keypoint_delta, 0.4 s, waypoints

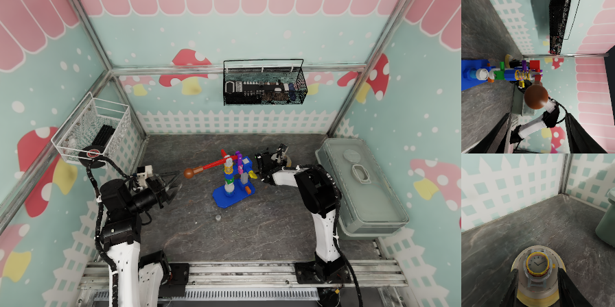R 263 809 622, 58 34 74, 78 1 -62, 43. L -176 568 343, 73 12 68, 12 -99 5, 59. Camera 883, 0 78 63, 100 0 0

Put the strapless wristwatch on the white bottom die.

R496532504505501500508502491 L500500500501496500499505500
